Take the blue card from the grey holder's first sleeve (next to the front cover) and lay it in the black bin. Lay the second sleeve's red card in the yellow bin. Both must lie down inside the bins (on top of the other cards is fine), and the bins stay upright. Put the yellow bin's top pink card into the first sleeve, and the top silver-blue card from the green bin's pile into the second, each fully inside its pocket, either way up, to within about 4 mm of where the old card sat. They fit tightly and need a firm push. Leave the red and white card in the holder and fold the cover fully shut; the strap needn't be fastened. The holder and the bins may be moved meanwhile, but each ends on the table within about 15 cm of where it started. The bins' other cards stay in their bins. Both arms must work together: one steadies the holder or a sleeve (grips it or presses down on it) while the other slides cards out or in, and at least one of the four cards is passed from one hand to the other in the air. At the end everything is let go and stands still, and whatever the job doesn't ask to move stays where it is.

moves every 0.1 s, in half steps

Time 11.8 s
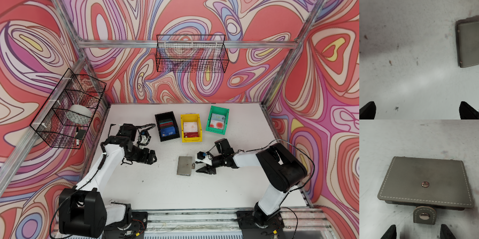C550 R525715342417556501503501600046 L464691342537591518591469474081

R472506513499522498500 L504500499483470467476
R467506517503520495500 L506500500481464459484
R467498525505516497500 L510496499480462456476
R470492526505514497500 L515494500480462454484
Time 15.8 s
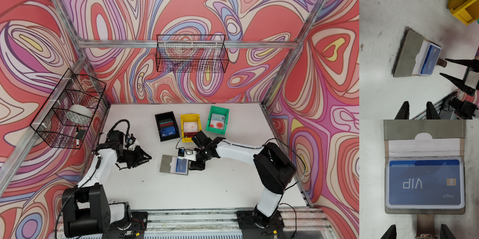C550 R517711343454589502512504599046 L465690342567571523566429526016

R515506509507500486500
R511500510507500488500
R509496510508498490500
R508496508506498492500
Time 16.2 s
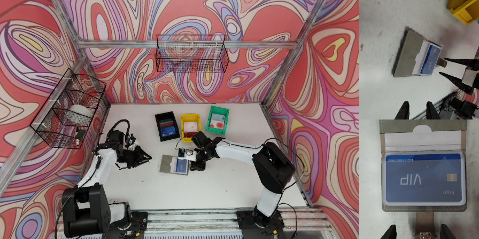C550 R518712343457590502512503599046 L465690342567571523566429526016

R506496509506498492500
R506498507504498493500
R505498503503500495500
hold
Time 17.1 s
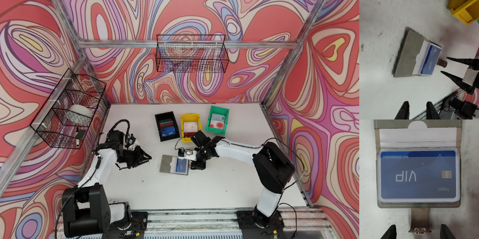C550 R519712344460592504512501599046 L465691342567571523566429526016

R472512503500498500500 L538536513503528481500
R472520503 L558552518503540470500
R475520507 L570554521505546464500
R486512510 L557526514511536470500
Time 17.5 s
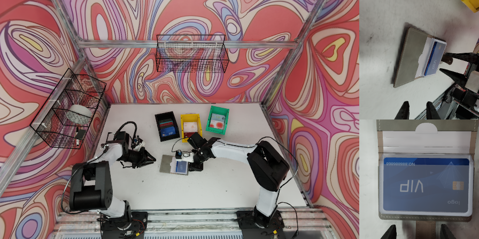C550 R516715343462592502509502600046 L471701344576565509562425521016

R489502513503504505500 L553512519517534469500
R491498513503504505500 L549502522519532468500
R492498510 L552508524515532469500
R494500508 L541502516510524475500
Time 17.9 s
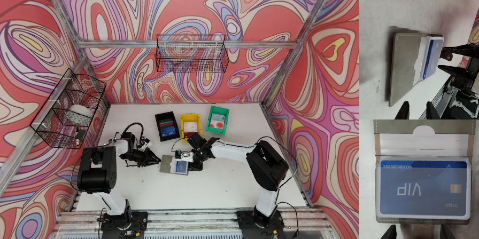C550 R515715344461592503509501600046 L476706346582557500556418510016

R494500508 L537494515510520477500
R495500505 L533492514510518477500
R499502502 L535498514507518478500
L533500508505518480500
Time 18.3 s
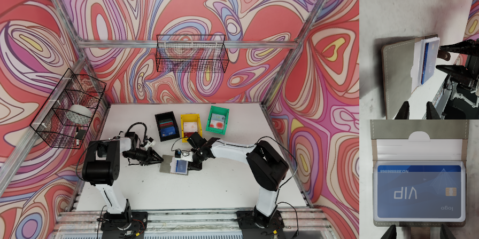C550 R514715345460591504511500599046 L479707348586552496552414503016

L531498508503516481500
R504504499 L529496507503514481500
R504504499 L526496506501514481500
R503504497 L525496502499512482500
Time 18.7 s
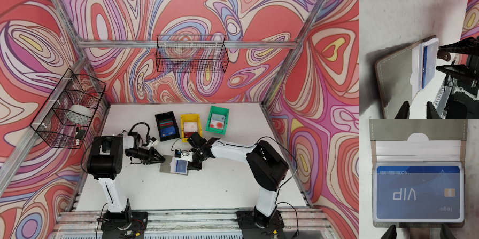C550 R514715345459591505511500599046 L481709349587548492548412497016

R503504497 L523492500498510484500
R503504497 L518488499498506486500
R503504497 L516488498497504488500
R501502498 L516488498497504488500
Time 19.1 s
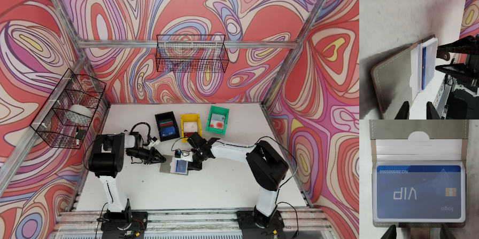C550 R515715345460591504511500599046 L482710349588547490547412496016

L514488498497502488500
L514488498497502488500
L512490499496502491500
L508494500497502495500
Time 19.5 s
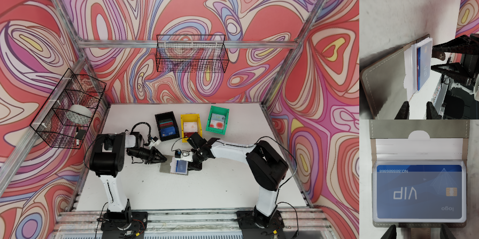C550 R515715345460591504511500599046 L483708349589544489543410496016

L504496499
hold
hold
hold
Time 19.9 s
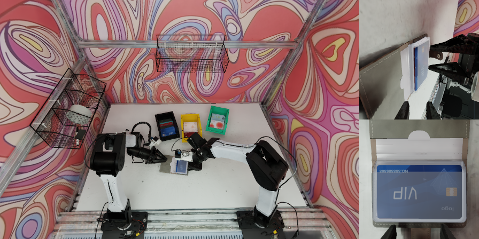C550 R515715345460591504511500599046 L484708349590542488542409497016

hold
R494500500
R488500501
R482500503
R474494505
R475488507
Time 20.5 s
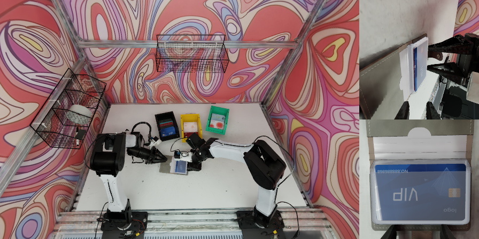C550 R514717344461592503511501599046 L484708349590542488542409497016

R472490505
R474490505
R475490507
R479490506
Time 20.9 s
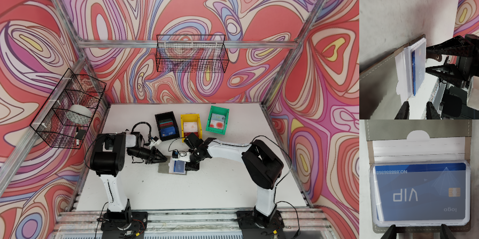C550 R511717345461592503511501599046 L484708349590542488542409497016

R485490506
R489492505
R489492505
R489492505
R489492505
R489492505
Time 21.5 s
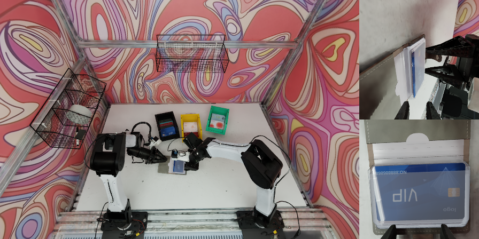C550 R510716345460592503511501599046 L484708349590542488542409497016

R493492504
R497494503
hold
hold
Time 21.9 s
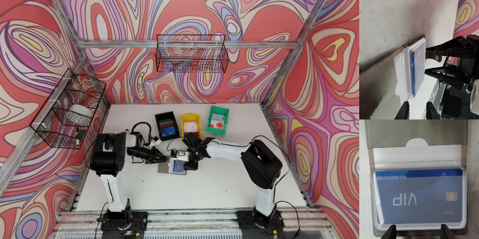C550 R510716345460592504511501599046 L484708349590542488542409497016

hold
hold
R496498501500496500500
R490496501500492500500
R484498500500492500500
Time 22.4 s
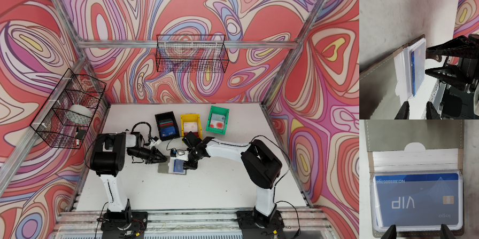C550 R509715346459591504510500599046 L484708349590542488542409497016

R483504496499494498500
R490508492497494497500
R498508492
R503506495
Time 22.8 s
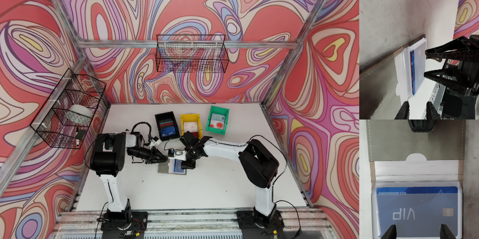C550 R506715346459591504509500600046 L484708349590543488542410497016

R505506495
R503506495
R503504497
R503504497
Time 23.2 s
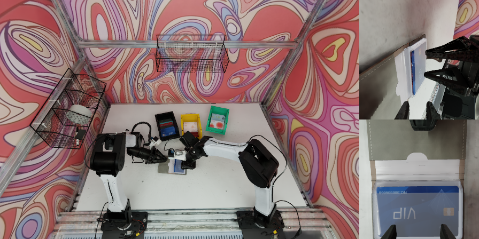C550 R506715346460592503508500600046 L484708349590543488543410496016

R503504497
R503504497
R503504497
R503504497
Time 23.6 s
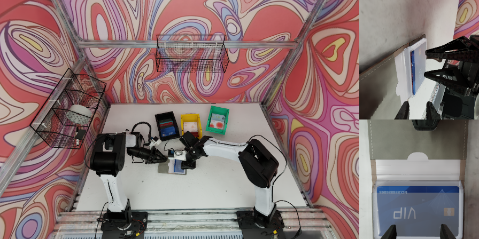C550 R506715346460592503507500600046 L484708349590543488543410496016

R503504497
R503504495
R501504496
R501504496
R501504498
R503504497
R501504498
R501504496
R501504496
R501504498
R501504498
R501504498
R501504496
R501504496
R501502498
R503502497500500515500
R503502497501502527500
R502502493502500539500
R502502493503500543500
